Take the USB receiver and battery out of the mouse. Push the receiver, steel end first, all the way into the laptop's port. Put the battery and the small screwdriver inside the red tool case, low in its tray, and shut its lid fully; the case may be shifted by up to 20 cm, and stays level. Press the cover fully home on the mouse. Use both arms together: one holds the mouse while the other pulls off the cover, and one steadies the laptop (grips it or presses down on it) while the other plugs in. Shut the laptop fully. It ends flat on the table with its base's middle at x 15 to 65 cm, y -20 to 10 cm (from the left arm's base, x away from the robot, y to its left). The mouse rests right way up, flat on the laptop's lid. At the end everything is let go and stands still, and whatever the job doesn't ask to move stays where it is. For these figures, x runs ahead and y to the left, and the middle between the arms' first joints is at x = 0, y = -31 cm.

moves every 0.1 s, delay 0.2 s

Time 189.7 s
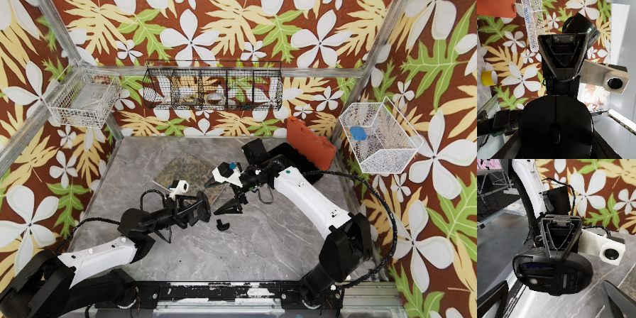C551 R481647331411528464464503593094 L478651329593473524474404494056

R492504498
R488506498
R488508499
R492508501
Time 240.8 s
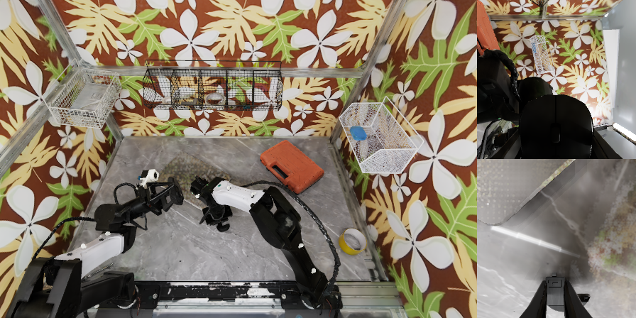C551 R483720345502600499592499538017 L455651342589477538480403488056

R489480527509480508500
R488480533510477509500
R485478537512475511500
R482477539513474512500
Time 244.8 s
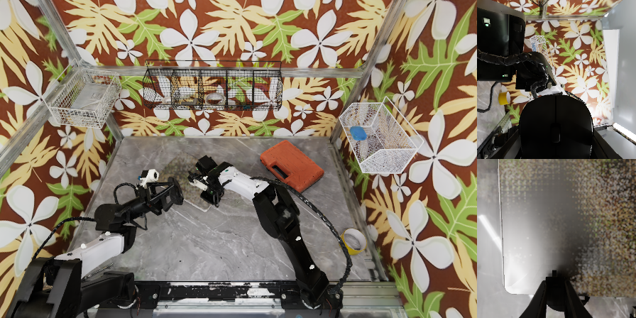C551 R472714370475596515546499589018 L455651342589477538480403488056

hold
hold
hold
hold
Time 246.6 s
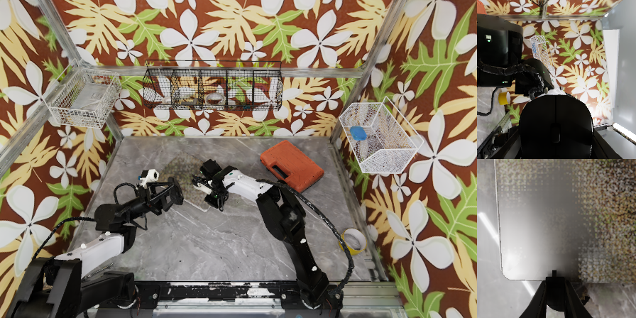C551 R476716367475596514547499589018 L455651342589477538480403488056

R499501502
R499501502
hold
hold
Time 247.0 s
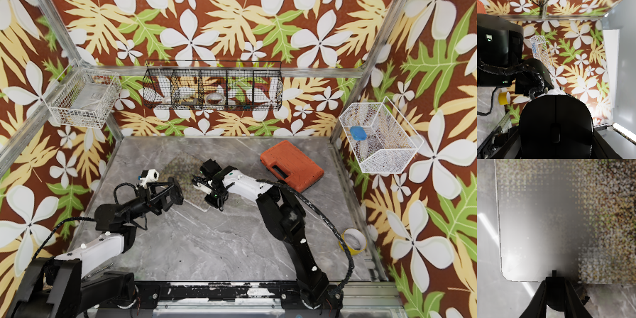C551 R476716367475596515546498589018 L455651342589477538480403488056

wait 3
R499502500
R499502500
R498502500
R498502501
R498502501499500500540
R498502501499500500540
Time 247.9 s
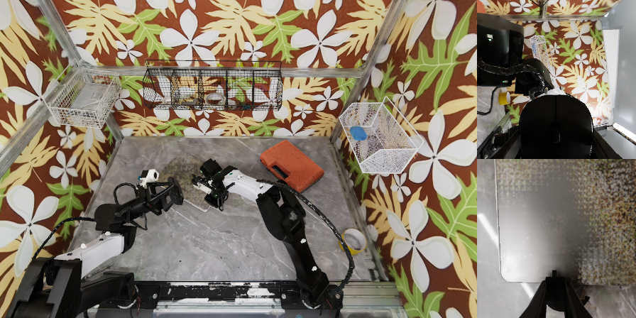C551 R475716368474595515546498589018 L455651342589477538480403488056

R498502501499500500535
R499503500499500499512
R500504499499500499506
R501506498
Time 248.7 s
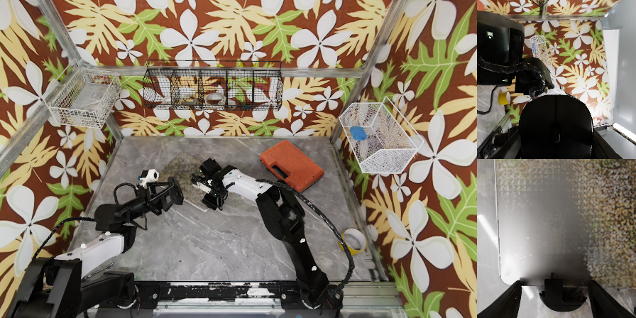C551 R475716368474595516546498589068 L455651342589477538480403488056

R501503498
R501503498
R501503498
R501503499
R501503499
R501502499
R501503499
R501502499
R501502499
R501502499
R502502499
R502502499
R501502499
R501502499
R501502499
R501502499
R501502499
R501502499
R501502500
R501502499
R503499499
R503496498
R507496498498500498500
R509495497497500497500
R511496498497500496500
R511495500497501496500
R511495502498501496500
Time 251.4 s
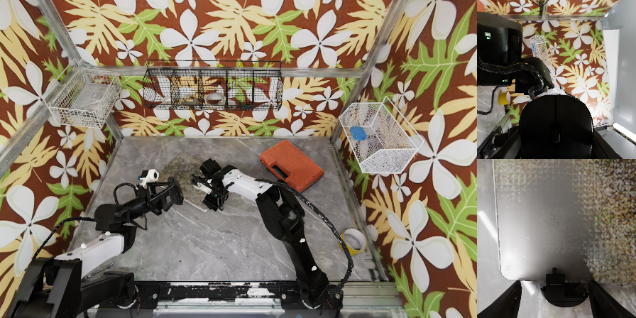C551 R476716367477596513546499589068 L455651342589477538480403488056

R509491505499500497500
R506484508501500498500
R507485509501500498500
R505485508
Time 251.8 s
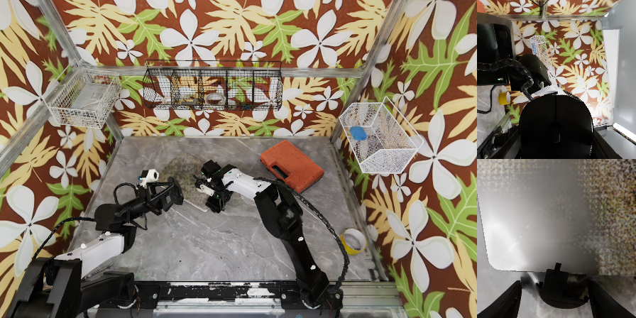C551 R480720365484598507547502588068 L455651342589477538480403488056

R502485508503499501500
R499485508504499502500
R498485508504499502500
R498485509504500502500
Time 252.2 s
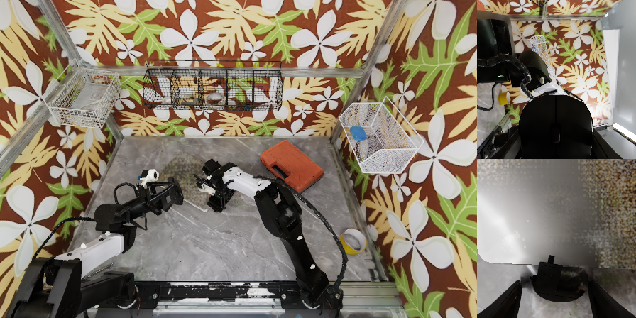C551 R482720365487599505547502588068 L455651342589477538480403488056

R497485509504500503500
R497486509504500503500
R496488507504500503500
R496489505503499502500
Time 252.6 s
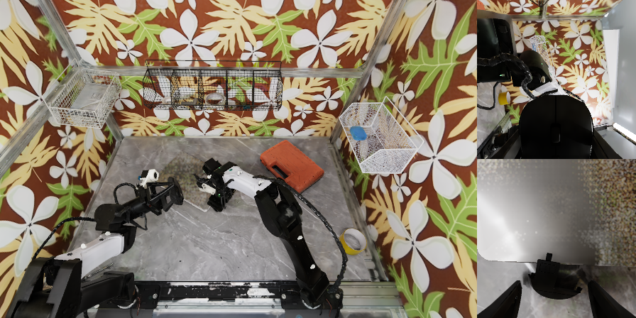C551 R483719366487599505547502588068 L455651342589477538480403488056

R496490504503499502500
R496490503503500502500
R498493501
R498494501
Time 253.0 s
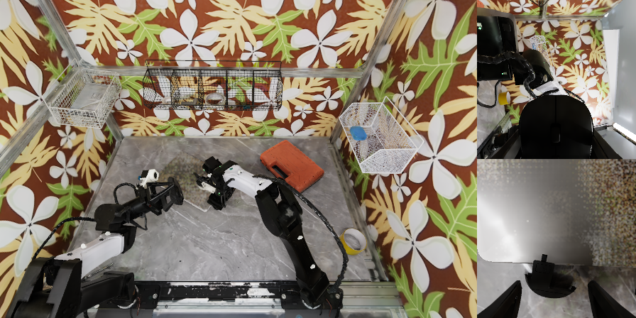C551 R482718367486599506547501588068 L455651342589477538480403488056

R498494500
R499497500
hold
R501502499
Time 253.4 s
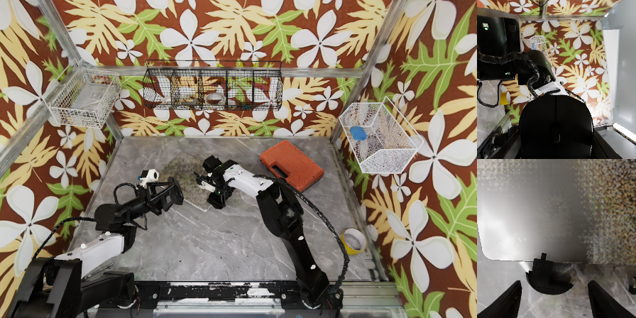C551 R482716368485599508547500588068 L455651342589477538480403488056

R501503498
R501503498
R501503498
R501502499
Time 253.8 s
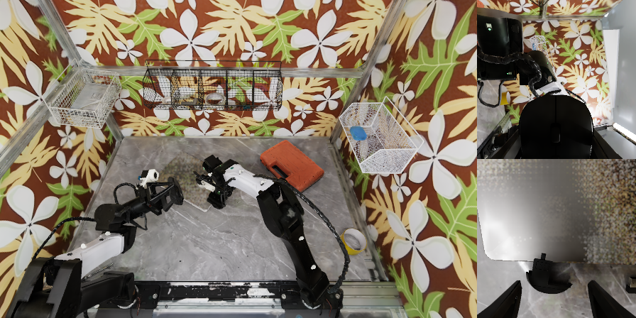C551 R482715368485598509547499588068 L455651342589477538480403488056

R501502499
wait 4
R501501498499504500507
R501501497498508499507
R502501496497512499500
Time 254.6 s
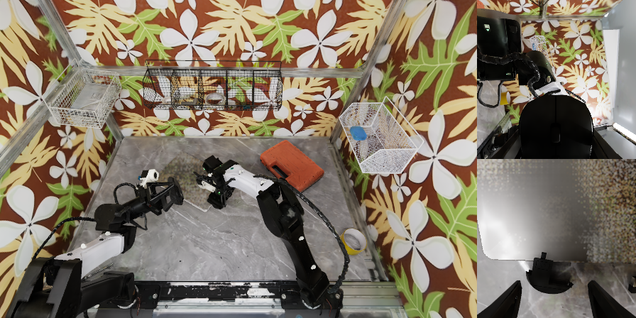C551 R482716367485599508547500588069 L455651342589477538480403488056

R503500495497514498500
R502501494496513498500
R502501493496512498500
R501503493497508498500
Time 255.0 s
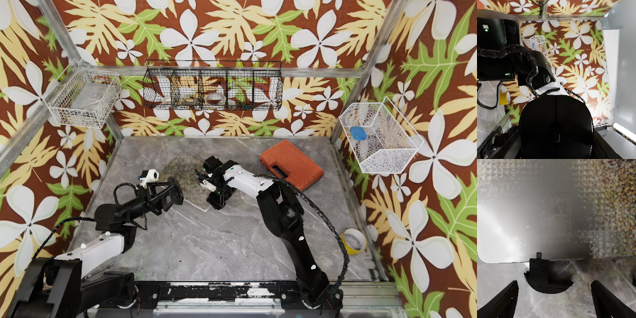C551 R483716367486599508557501582074 L455651342589477538480403488056

R500505494498505498500
R499507495498503498500
R499509496
R499509496
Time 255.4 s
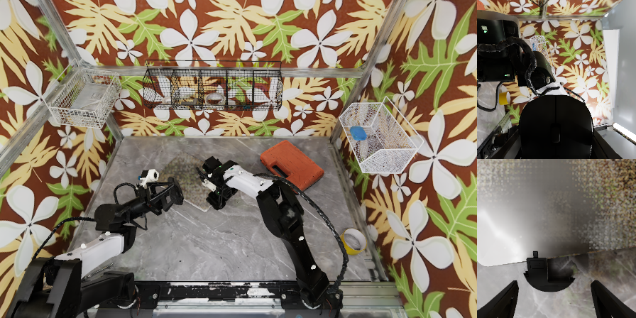C551 R484717367488599508564502577074 L455651342589477538480403488056

R499509496
R499509496
R499509496
R499509496
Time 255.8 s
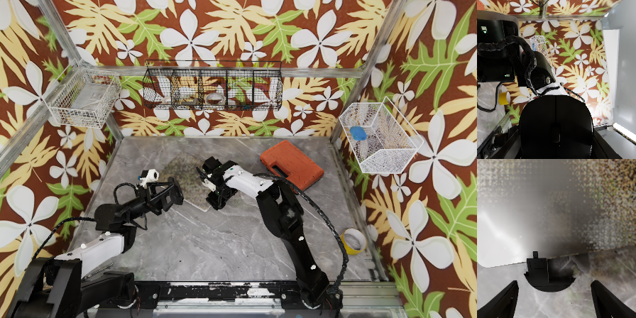C551 R483717367488599508565502576074 L455651342589477538480403488056

R499509496
R500508497
R501508498
R502506499
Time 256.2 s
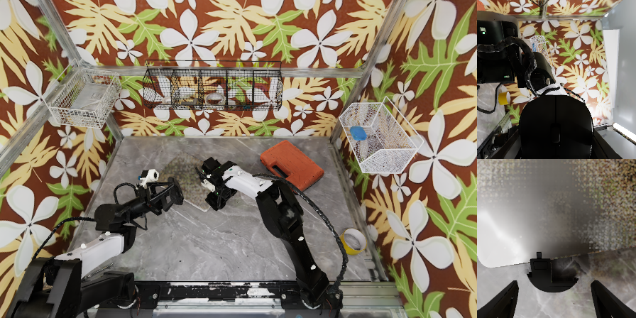C551 R483717366488599508565502576074 L455651342589477538480403488056

R501503500
hold
hold
hold
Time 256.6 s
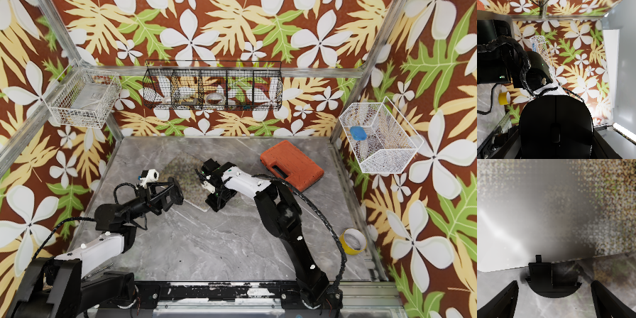C551 R483719366489599507565502576074 L455651342589477538480403488056

R501500500500500500495
R501500500500500500495
R501500500500500500494
R501500500500500500494
R501500500500500500494
R501500500500500500494
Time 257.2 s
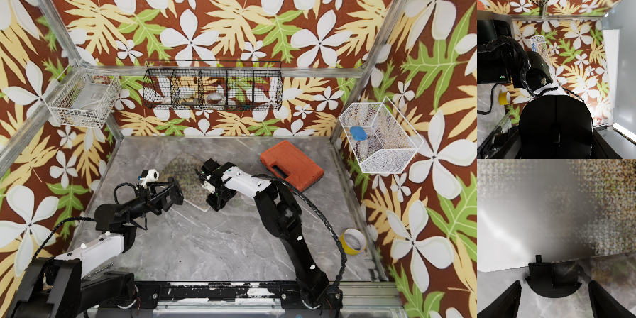C551 R483719366489599507565502576067 L455651342589477538480403488056

R501500500500500500494
R500499501500500500494
R500499501501500500494
R500499501501500500494
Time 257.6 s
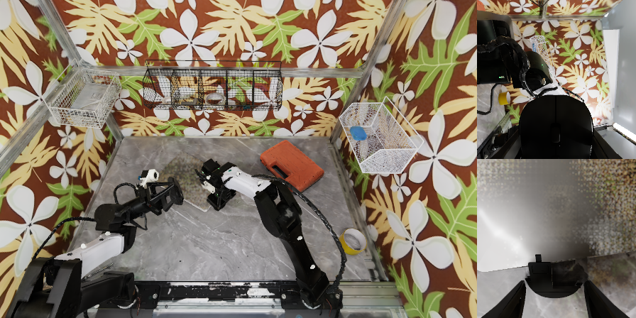C551 R483719365489599506565502576059 L455651342589477538480403488056

R500499501501500500494
R499499501500500501494
R499499501500500501494
R499499500500499501495
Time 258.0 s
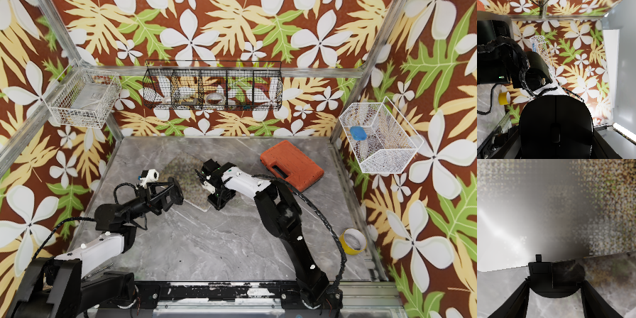C551 R483719365489599506565502576052 L455651342589477538480403488056

R499499500501499500507
hold
hold
hold
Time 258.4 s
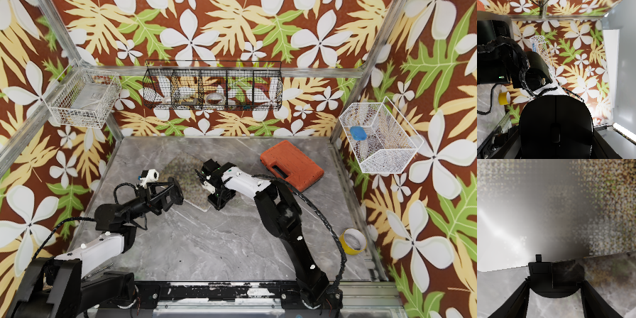C551 R483719365489599506565502576052 L455651342589477538480403488056

hold
R499497501
R499494501
R499492501
R499490500
R499490500
R499490501
R499490501
R499490501
R499490501
R499490500
R499491501
R499492501
R499494500
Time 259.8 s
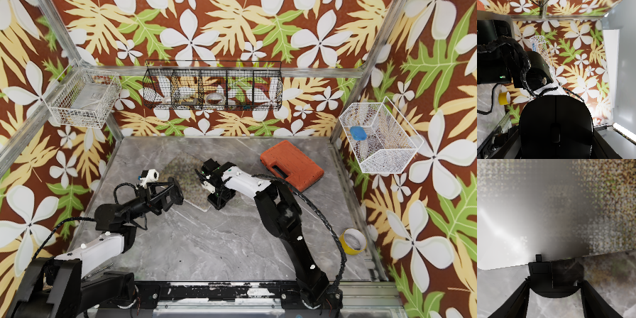C551 R483718365490599506564502577052 L455651342589477538480403488056

R499495500
R499496500
R499496501
R499497501
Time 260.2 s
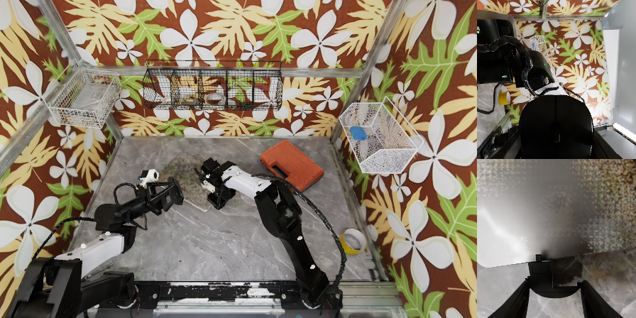C551 R483718365490599506564502577052 L455651342589477538480403488056

R499498501
hold
hold
hold
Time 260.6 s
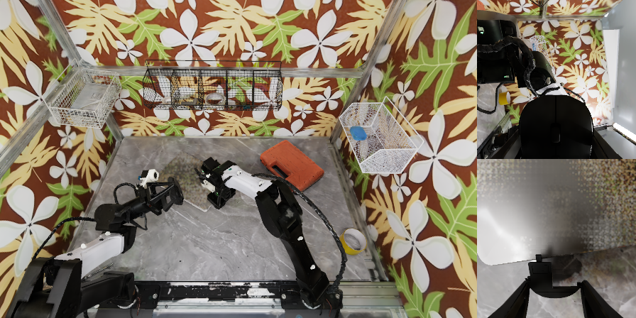C551 R483717365489599506564502577052 L455651342589477538480403488056

R502489500
R505478500
R505469499499501503500
R504465497497503505500
R499469493494505509500
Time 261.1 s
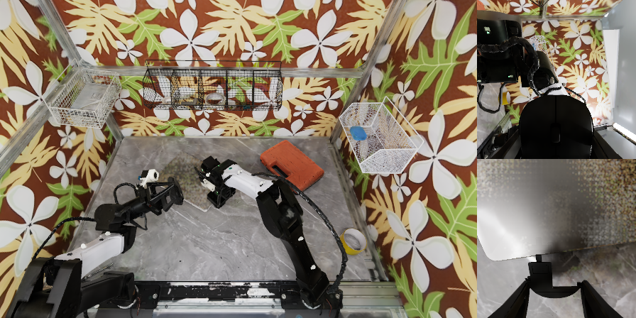C551 R483713366489599507564502577052 L455651342589477538480403488056

R495474490490508513500
R490479487487510516500
R485479485485511520500
R481476485485512522500
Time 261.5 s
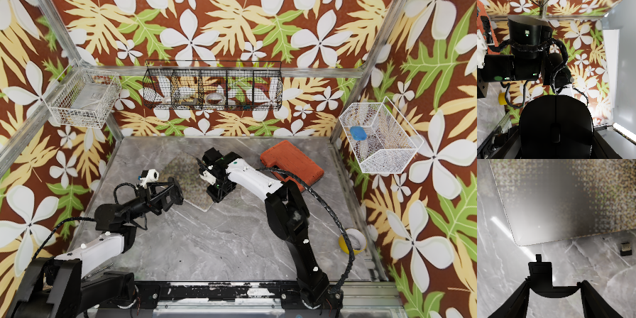C551 R482702365480598506566509575052 L455651342589477538480403488056

R480474484484512523500
R480474484483512524500
R480474484482511524500
R481473484481510524500
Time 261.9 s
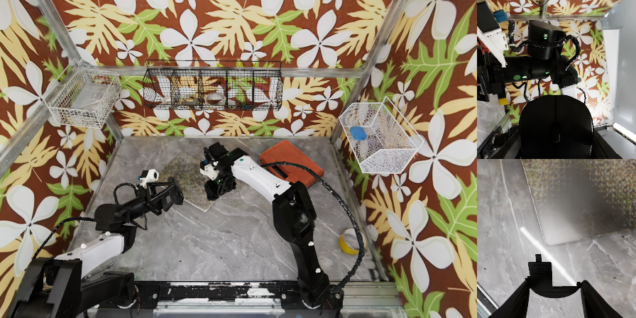C551 R478694361462592498569530566052 L455651342589477538480403488056

R482469484481508524500
R483465483481507524500
R484463482480506525500
R487461481479504524500
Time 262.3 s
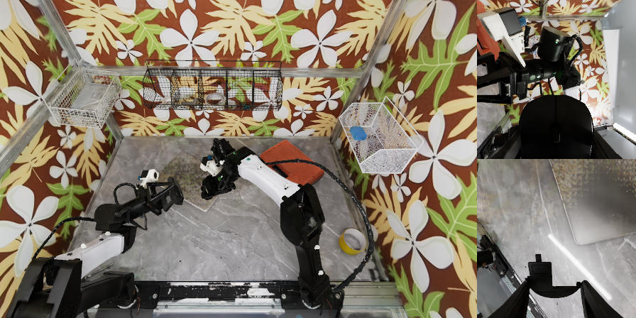C551 R473684356443581490566553554052 L455651342589477538480403488056

R489460481478503524500
R492457481478501524500
R494456479478499523500
R497454477478498523500
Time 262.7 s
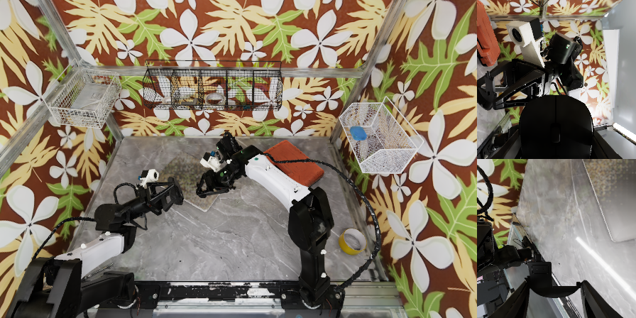C551 R470672351426565481555573540052 L455651342589477538480403488056

R498454476477496523500
R497460478479496520500
R495465481481496518500
R490478485486496514500
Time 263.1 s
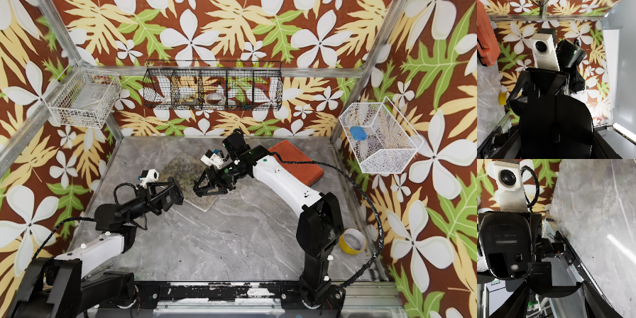C551 R470658344415545471538589526052 L455651342589477538480403488056

R488488488489497510500
R487494492493497507500
R487498493495497505500
R488499494497498504500
